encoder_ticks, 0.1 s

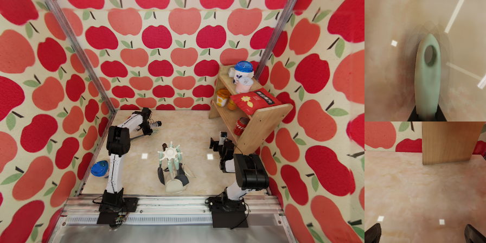R joints -3 91 17 55 -3 -1, 379 -307 99, 95 3 -32, 3 -100 -2, 91. L joints -10 138 113 -57 2 55, 487 204 19, 13 -6 -99, -91 -40 -10, 16. Camera -129 -48 903, 64 -1 -77, -1 -100 0
2016,3084,2241,2676,2013,2041,91,1934,3617,3331,1396,2072,2679,16

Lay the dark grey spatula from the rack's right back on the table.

2016,3084,2241,2676,2013,2041,91,1932,3614,3331,1398,2071,2683,29
